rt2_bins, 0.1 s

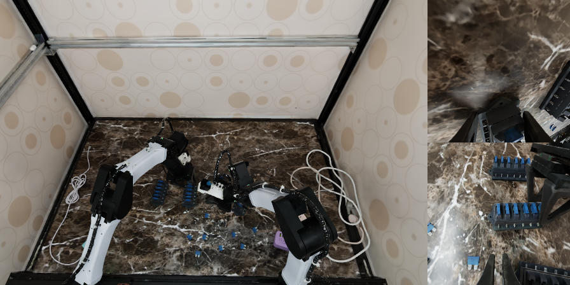R 309 -56 61, 14 76 -64, 99 -15 4, 10. L 400 24 24, -14 -38 -91, -6 -92 39, 50. Camera -100 -74 929, 62 -1 -79, -2 -100 -1

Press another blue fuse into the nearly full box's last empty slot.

0 128 128 128 127 128 129 229 128 128 128 128 128 128 138
